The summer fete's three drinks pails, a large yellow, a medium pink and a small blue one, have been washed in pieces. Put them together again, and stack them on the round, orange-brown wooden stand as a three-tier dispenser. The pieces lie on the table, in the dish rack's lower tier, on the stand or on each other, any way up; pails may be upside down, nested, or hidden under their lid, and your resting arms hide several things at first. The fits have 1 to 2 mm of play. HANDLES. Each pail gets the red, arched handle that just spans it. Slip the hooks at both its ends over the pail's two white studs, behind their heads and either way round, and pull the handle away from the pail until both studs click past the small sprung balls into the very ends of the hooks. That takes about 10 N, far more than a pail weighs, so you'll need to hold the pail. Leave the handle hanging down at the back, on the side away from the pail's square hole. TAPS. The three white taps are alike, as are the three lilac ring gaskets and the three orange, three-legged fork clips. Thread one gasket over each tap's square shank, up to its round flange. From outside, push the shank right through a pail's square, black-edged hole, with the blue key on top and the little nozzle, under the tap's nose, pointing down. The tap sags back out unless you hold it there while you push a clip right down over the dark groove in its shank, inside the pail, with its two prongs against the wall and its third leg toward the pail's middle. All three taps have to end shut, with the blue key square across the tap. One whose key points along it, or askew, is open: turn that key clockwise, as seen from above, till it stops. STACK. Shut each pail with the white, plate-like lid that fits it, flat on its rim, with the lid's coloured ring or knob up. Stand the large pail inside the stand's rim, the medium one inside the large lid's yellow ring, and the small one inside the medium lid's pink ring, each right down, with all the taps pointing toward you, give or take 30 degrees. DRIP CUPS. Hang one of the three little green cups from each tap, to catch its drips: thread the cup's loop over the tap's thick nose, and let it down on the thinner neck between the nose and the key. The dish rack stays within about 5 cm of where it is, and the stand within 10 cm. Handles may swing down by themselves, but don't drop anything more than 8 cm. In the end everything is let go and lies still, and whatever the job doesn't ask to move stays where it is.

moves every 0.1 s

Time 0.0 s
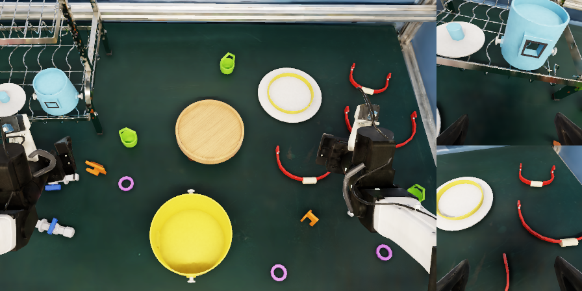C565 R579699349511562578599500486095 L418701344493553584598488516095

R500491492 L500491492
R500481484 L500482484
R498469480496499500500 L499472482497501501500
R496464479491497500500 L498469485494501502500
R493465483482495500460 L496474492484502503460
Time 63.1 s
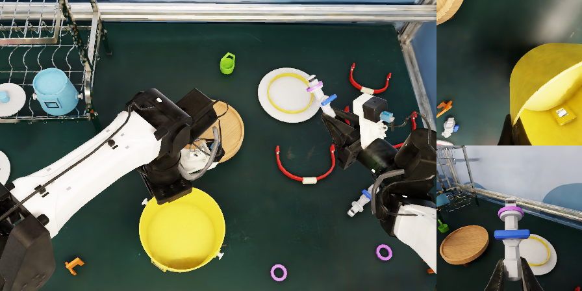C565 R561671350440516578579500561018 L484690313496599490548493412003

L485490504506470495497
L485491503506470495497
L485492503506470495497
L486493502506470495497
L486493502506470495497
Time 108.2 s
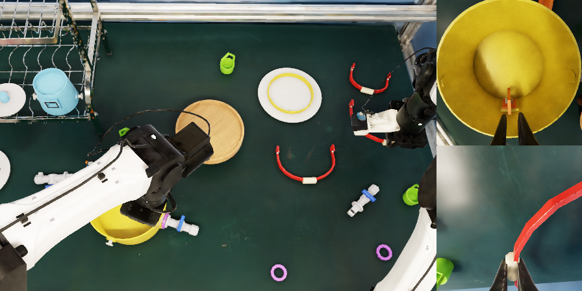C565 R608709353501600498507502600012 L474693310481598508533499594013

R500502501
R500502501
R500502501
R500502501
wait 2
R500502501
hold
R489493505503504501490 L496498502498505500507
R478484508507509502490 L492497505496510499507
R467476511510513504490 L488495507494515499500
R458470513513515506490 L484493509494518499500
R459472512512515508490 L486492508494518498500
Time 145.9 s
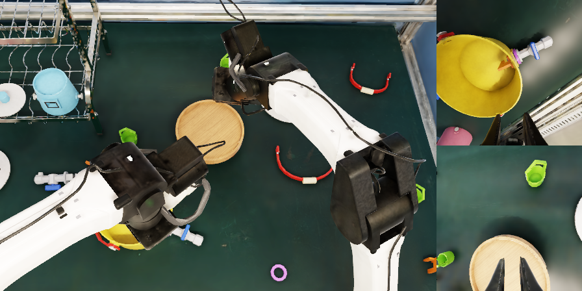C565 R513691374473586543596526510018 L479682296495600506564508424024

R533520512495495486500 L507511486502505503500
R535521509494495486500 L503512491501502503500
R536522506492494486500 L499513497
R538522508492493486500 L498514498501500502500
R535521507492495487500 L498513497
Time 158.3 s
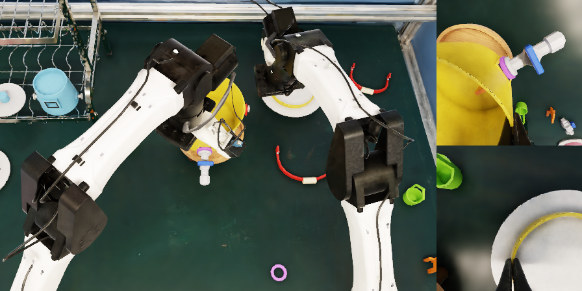C565 R541707386494595529598500520004 L493683341498599512449509415003

L511504498498502494497
L511504498497501494497
L511502497497501494497
L510500498498501495497
L508500500499501496497
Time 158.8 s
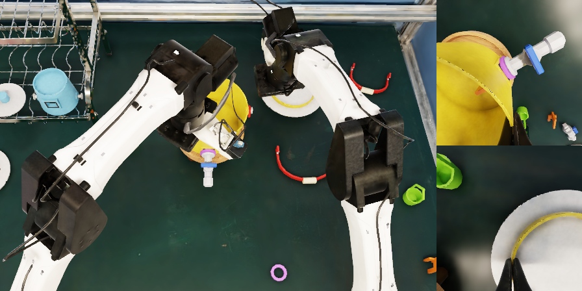C565 R541707386494595529598500520004 L494684341501600510448509415003

L505499501
L503499501
hold
hold
hold
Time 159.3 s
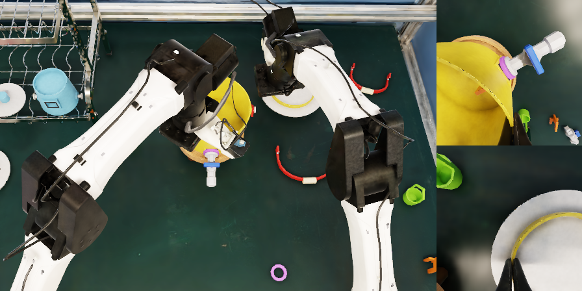C565 R541707386494595529598500520004 L496684341504599509448510415003

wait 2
L499503500
L498506500
L498510500
L497512499
L497507499
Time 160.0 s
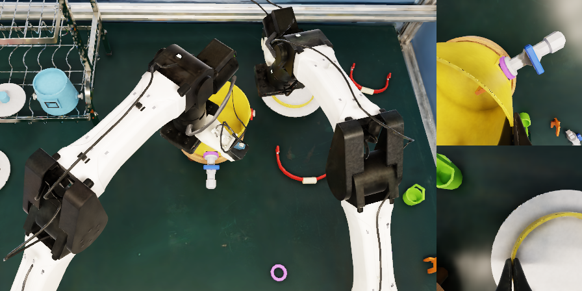C565 R541707386494595529598500520004 L496688341503600508448509415003

L498504500
L498503500
L498504499
L498503498
L498502498
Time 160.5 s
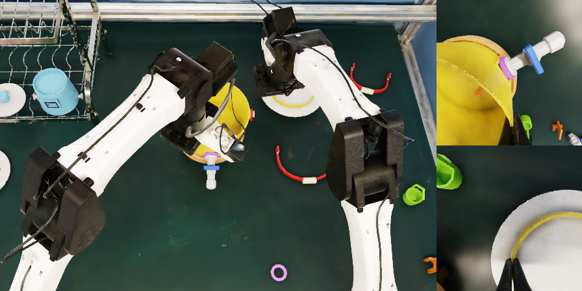C565 R541707386494595529598500520004 L496690341503600509448510415003

L498502498
L497501497
L497501497
L498501498
L498501498
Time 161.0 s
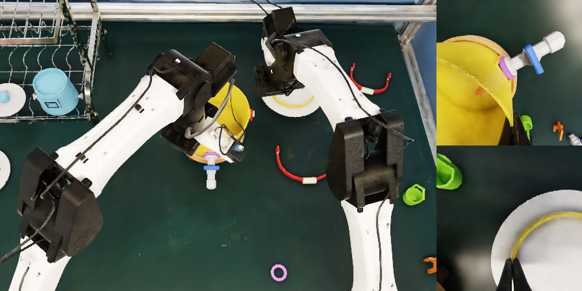C565 R541707386494595529598500520004 L496690341504599510448511415003

L498501498
L498501498
L498501498
L498501498
L498501498
L498501498
L498501498
L498501498
L499500499
L500499499500500500497
L501499500500500500528
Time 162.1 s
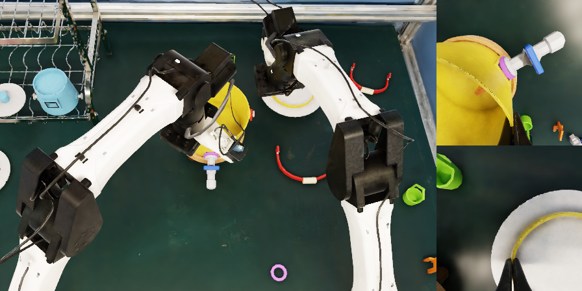C565 R541707386494595529598500520004 L496690341504599510448511415007

L501499500500500500528
L501499500500500500519
hold
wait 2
L500490499
L500481498
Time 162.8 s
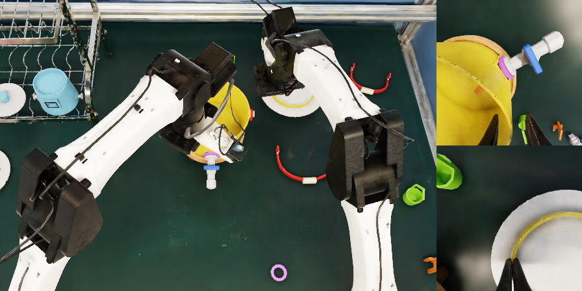C565 R541707386494595529598500520004 L496688341504599511448511415029

L499469497
L498464496
L497479494
L495497492496500503500
L494511491494500505500
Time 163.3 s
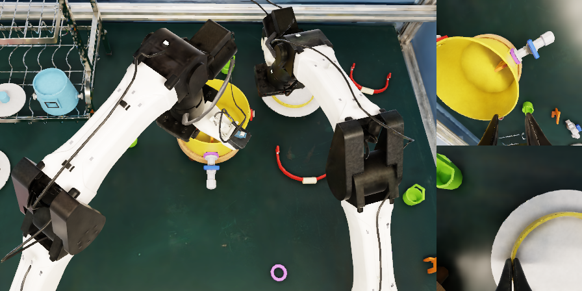C565 R541707386494595529598500520004 L496675341507599514448516416029

L497512495495500504500
L499510497497500502500
L501508499
L501506500
L501504500
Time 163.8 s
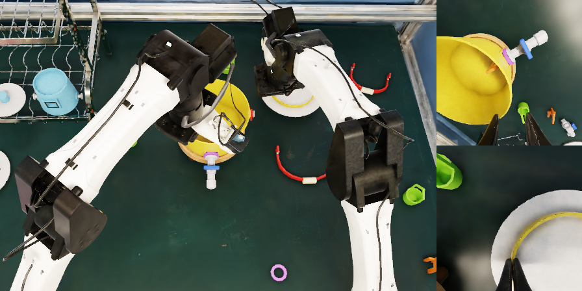C565 R541707386494595529598500520004 L495677340505599511448512415029

L501503500
L501503500
L501502500
hold
hold
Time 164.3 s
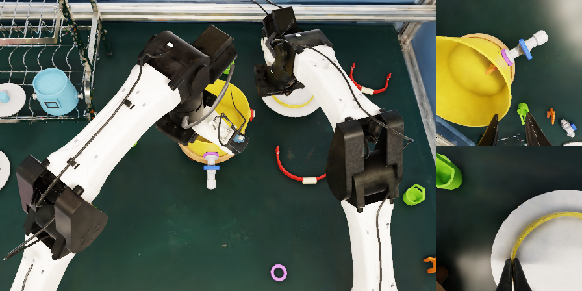C565 R541707386494595529598500520004 L495678340504599510448511415029

hold
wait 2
L497493498501495498500
L493486496502490496500
R497486497502499500497 L488477494504484494500
R493472494504498501497 L486461494508480490500
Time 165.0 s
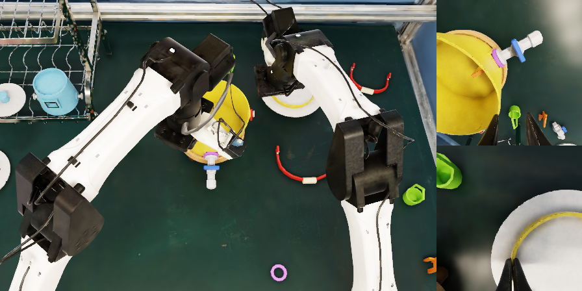C565 R541707386494596529598500520004 L492681337502600507455507411029

R493468494504498501497 L488456498510482489500
R491455493507498501497 L489458500510482489500
R488449490508497501497 L490467500508483489500
R487447485507497501497 L488474498506482490500
R490459488505497500497 L491476499506486492500
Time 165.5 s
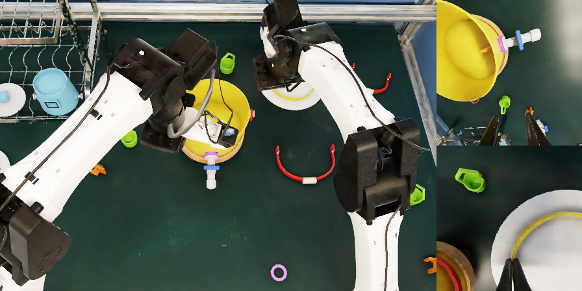C565 R538694384491593535598501522004 L488673335507599514472515405029

R489463485504497500497 L491472499507485490500
R487466482503497500497 L490471497508484489500
R485464479503496500497 L486472495507483489500
R479462476503495500497 L484469494508480488500
R475463475503494500497 L484470494508479487500
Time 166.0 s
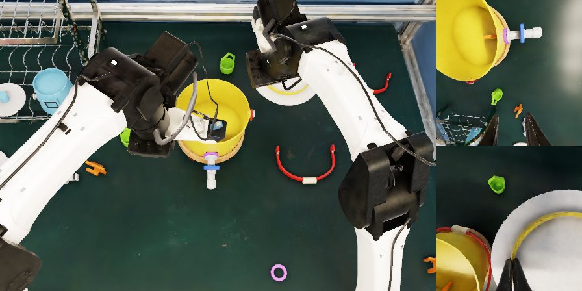C565 R531680377487591540596501528004 L483668331511598519494520402029

R479472479502496499497 L487474495508482488500
R476480479500495499497 L487476494508481487500
R472483479499495498497 L487477494508480486500
R475483483500496498497 L488479495507482488500
R470486483500495498497 L489478496508483487500
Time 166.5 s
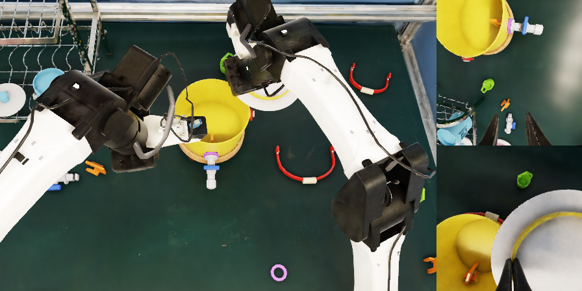C565 R520674370484591538593501536004 L477666326514596525515523404029

R469495482498494498497 L489480496508483487500
R466501480496494497497 L487483494507482487500
R464507479495494496497 L487482494507482486500
R463515478493494495497 L488482495508482486500
R465520476492494494497 L488484495507483486500
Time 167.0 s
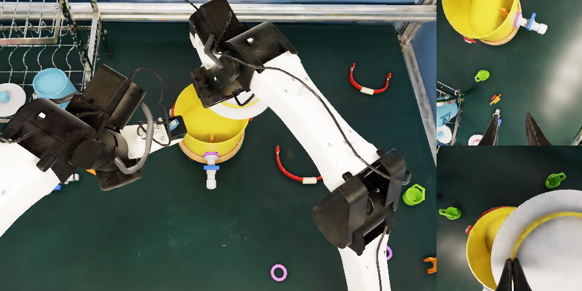C565 R505671361480592535589502546004 L472665321518593531535523409029

R478518483493496494497 L492484499507487489500
R481516483494496494497 L490486496507484487500
R480515481495496494497 L487489492508481485500
R484517485496497495497 L482493487507477482500
R488521488497498496497 L481491488508476480500
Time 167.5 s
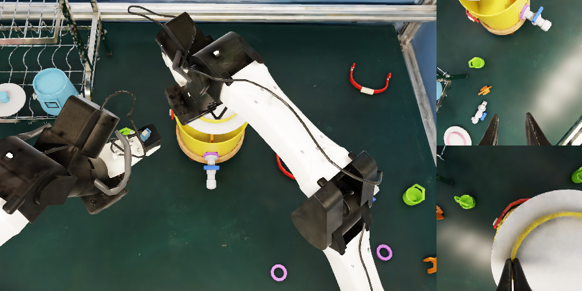C565 R494676353481594527584501554004 L465667313522590537557519420029

R496519495497500496497 L484493491508475479500
R501516499498501497497 L486496492508477480500
R501508502 L492493498508482484500
R501508503 L494492501508484485500
R501506502 L496492504508486486500
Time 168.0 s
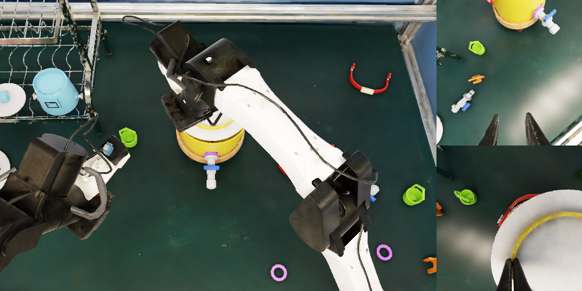C565 R493679351482595525584501554004 L459670307526585545576511436029

R501506502 L494495502507486487500
R501506502 L495493502507488488500
R501506502 L498489505507491490500
R501505502 L498489506507492491500
R501505501 L498490506507492491500
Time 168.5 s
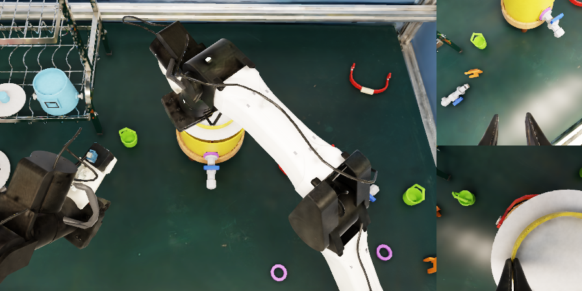C565 R493679352483595526584500553004 L457673304528583549584504445029

R500504501 L497492504507492491500
L497491504507492491500
L498490505507493492500
R500498500 L499488507507495494500
R500498500 L500487508507496495500
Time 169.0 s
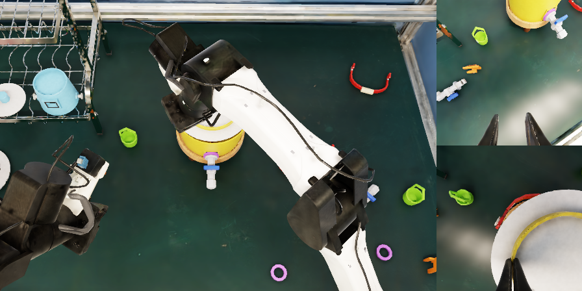C565 R493681352484595525585500553004 L456675303528581551587500451029

R500498500 L501486508507497496500
R500498500 L500486508507498496500
R500498500 L500487508507498496500
R500498500 L500487508507498496500
R500498500 L501489506506499497500
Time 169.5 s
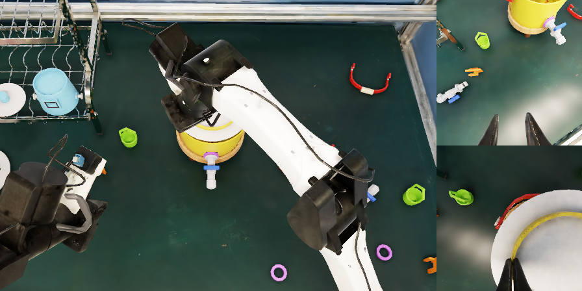C565 R493681352484595525585500553004 L456673304530579554588500452029

R500498500 L501493505504499498500
R500498500 L500497503
R500498500 L499499502
R500498499
R500498500
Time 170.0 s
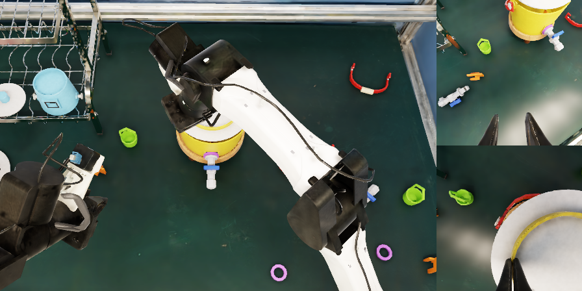C565 R493681352484595525585500553004 L456672305531577556588500453029

R500498500
R500498500
R500501500500501500497
R501505500
R501505500
R501508500
R501508500
R501510500
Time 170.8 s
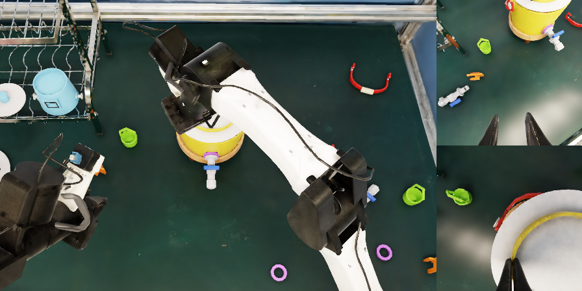C565 R494683352485596525585500553004 L456672305531577556588500453029

R501509500
R500506500
R500505499
R500505499
R500505499
R500505499
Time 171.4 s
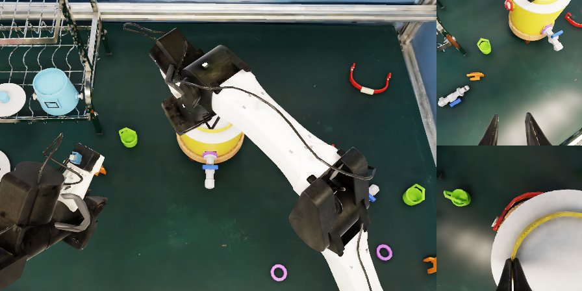C565 R494684352485595526585500553004 L456672305531577556588500453029

R500505499
R500504499
R500504499
R500505499
R500505499
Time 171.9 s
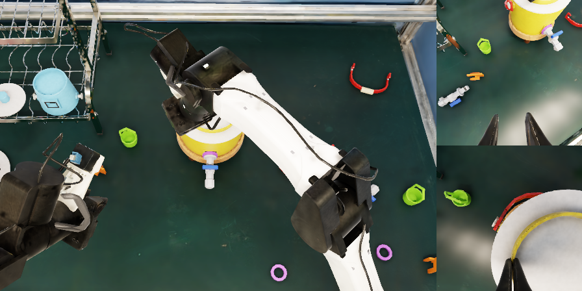C565 R494683352484595526585500553004 L456672305531577556588500453029

R500504499
R500504499
R500504499
R500504499
R500502499
R499500500500500500497
R499500500500500500519
R500500500500500500519
R500499500500500500514
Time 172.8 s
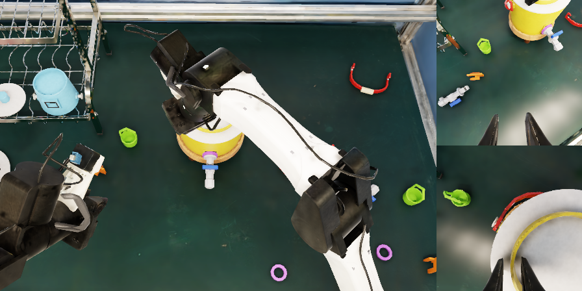C565 R494684352484595526585500553021 L456672305531577556588500453029

R500497500
R500498500
R500498500
R501489497
R503481495
R505468491
R507458489
R506466490
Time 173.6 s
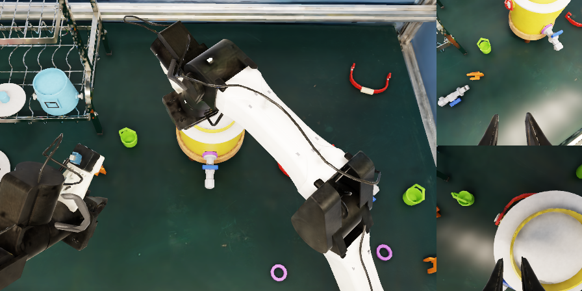C565 R494677351483595527585500553021 L456672305531577556588500453029

R506479491
R506491492
R504492494
R503491496
R501491498
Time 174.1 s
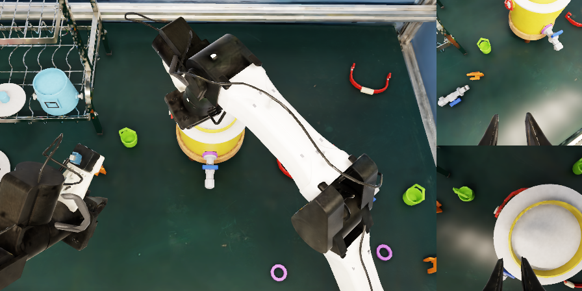C565 R496675350485596525585500552021 L456672305531577556588500453029

R500492499
R500493499
R500494499
R500495500
R500495500
R500495500
R500495500
R500496500
R500496500
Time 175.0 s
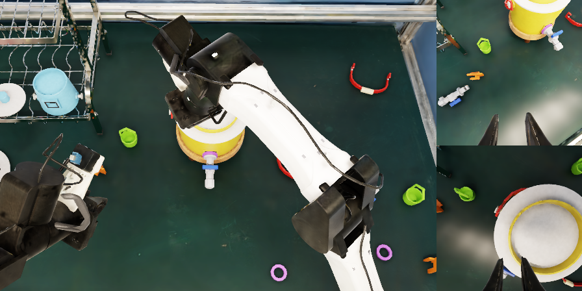C565 R496674349485595526585500552021 L456672305531577556588500453029

R499497500
hold
hold
hold
R513500507501503500500 L503505513500497500522
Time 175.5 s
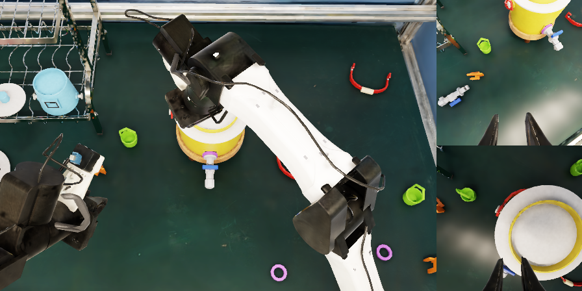C565 R496673349484595526585500552021 L456672305531577556588500453035

R526500515501506501500 L506510527501493500522
R526500514501506501500 L507509527501493499511
R534501519502508502500 L507512534503491499500
R537504520503508502500 L507511539505490498500
R541507520503508502500 L509510546507488497500
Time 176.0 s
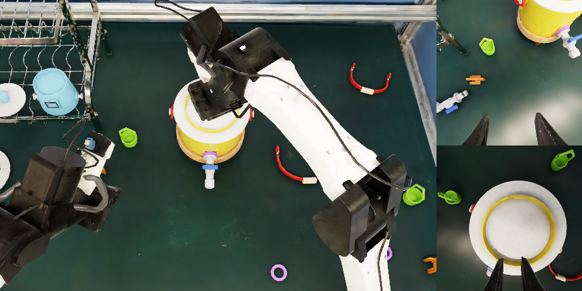C565 R507672353486595529590500544021 L458679314525579556591500459051

R529504518503506502500 L507506537506490497500
R529504517504506502500 L506508537507489497500
R531506515504506502500 L505510539508488497500
R540508513503507502500 L506517544507487497500
R532505514503506502500 L504513534506490498500
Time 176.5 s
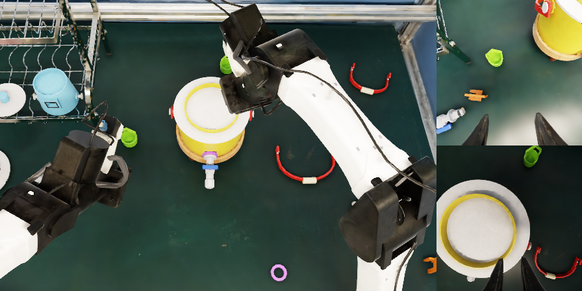C565 R521673358488594533594500534021 L460688326518578559595501470051

R532505514504506502500 L503512534507489497500
R533508512504506502500 L502514535508488497500
R540512510503507501500 L502523539508486497500
R532509511503505501500 L500518530506489498500
R533509513504506501500 L500513528507490497500
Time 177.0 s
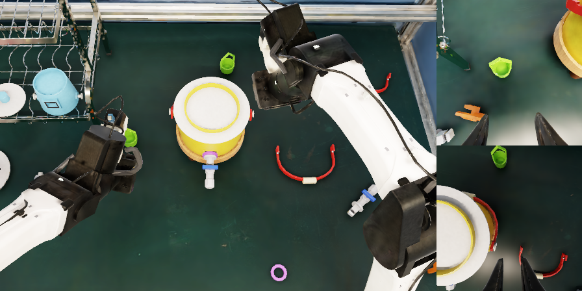C565 R535675362490592537597501524021 L460698336511577563598501481051

R533511514504506501500 L500510528509490497500
R540514513504507501500 L499517530508489497500
R532511512503505501500 L499515522506491498500
R532511514504505501500 L499510520506493498500
R532512516505506501500 L500505519506494498500
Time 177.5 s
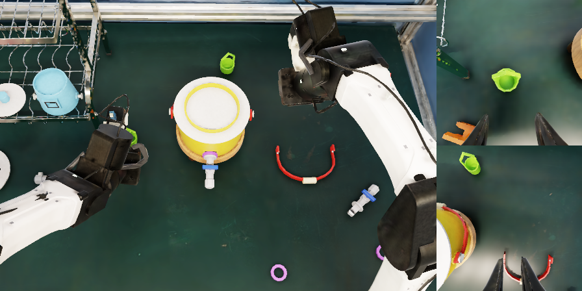C565 R547677365493591541599501516021 L460704342507575566599501489051

R538516517504507501500 L500508520505495498500
R531513514503506501500 L499507516504496499500
R531513516504505500500 L500500513504497499500
R532516517504505500500 L502494511505497499500
R538521518503506500500 L502494510504497499500
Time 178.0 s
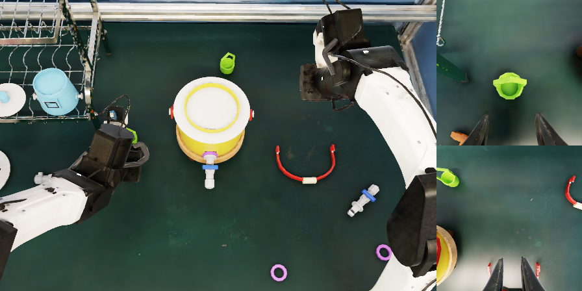C565 R558680370496589545600501507021 L459708345505574567600500492051

R532519515502505500500 L502494509504498499500
R532523516501505500500 L502495508503498499500
R532529517500505500500 L502495508503499499500
R538535520500506500500 L502497506
R531534516499505500500 L501498503
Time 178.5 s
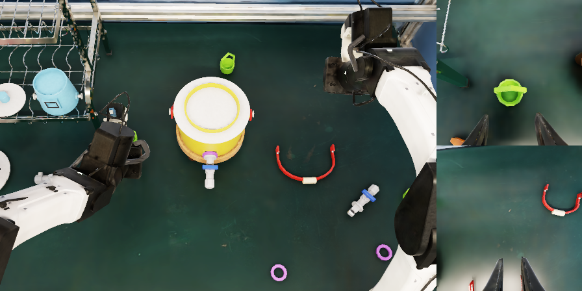C565 R572681376500586550600502497021 L459707347505572570600500493051

R532533516499505500500
R532532517500505500500
R538534520500506499500
R532530516500504499500
R533526517501504499500
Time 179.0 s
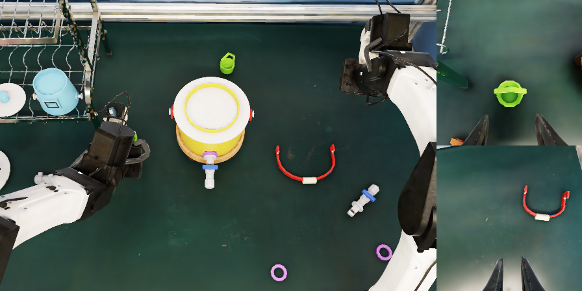C565 R585689381505586550599501488021 L459707347505571570600500494051

R535523518502504499500
R542525521503506499500
R535525516502505500500
R535527513501504500500
R535526513502504500500
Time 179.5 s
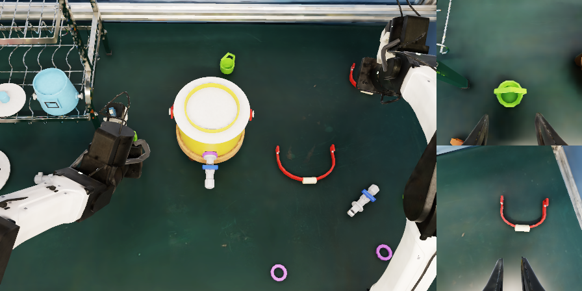C565 R596693385510585551598501480021 L459707347505571570600500494051

R538527515502505499500
R534526512502504499500
R530525511502503499500
R525522510501502499500
R524523509501502499500
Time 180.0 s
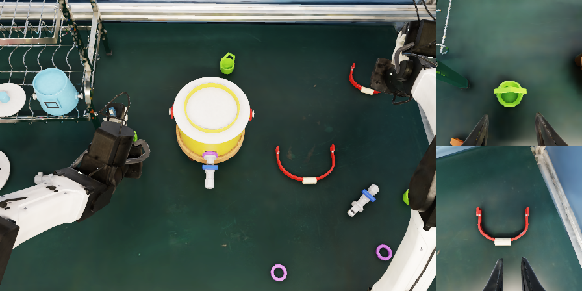C565 R607698389513584553597501474021 L459707347505571570600500494051

R522523508
R520523506500502500500
R515520506
R512520507
R511521507
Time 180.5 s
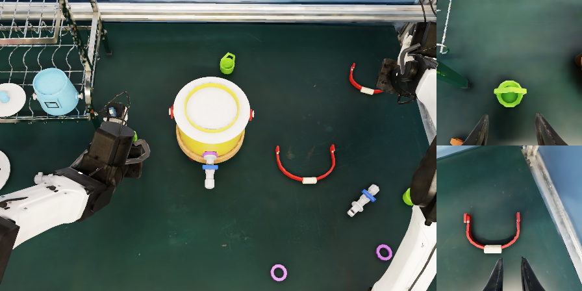C565 R612700390515583553596500472021 L459707347505571570600500494051

R511523507
R512525507
R511524506
R510521505
R508519504
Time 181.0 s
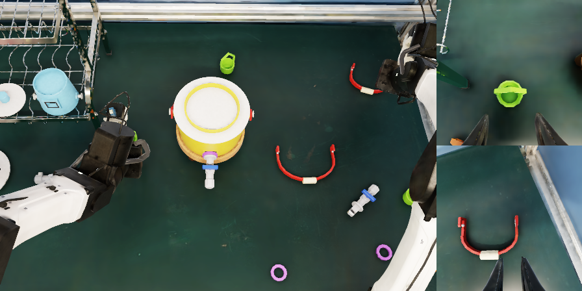C565 R613702392516583553596500472021 L459707347505571570600500494051

R507518504
R508517504
R507518503
R507518503
R506517501
R503510500
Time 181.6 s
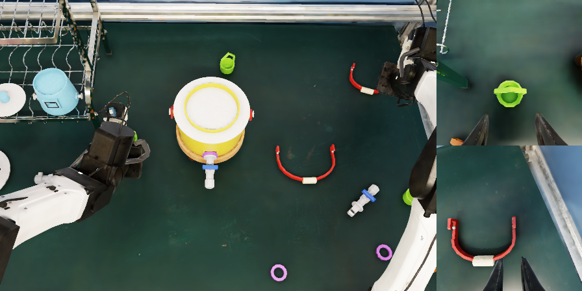C565 R615707392515584552596500472021 L459707347505571570600500494051

R501502501
R500498502
hold
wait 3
R502507504 L501506507
R504513508 L501510512500499500500
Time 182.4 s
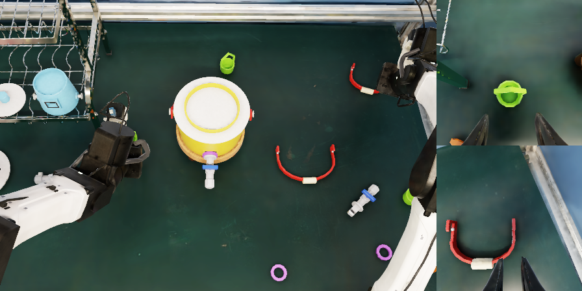C565 R615707393515583553596501472021 L459707347505571570600499494051

R505517511 L501513516
R504519509498501501500 L502512516
R504516507 L502508515
R503512505 L503505514
R503509502 L503504513
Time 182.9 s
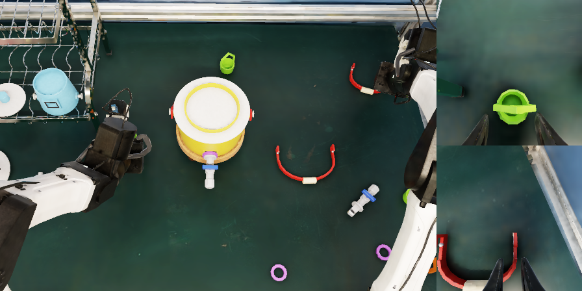C565 R616712398515583553596501472021 L459712351504572569600499495051

R502510501 L503505512
R502511502 L503505511
R502513502 L503506511
R502512502 L503505510
R502509500 L502504508
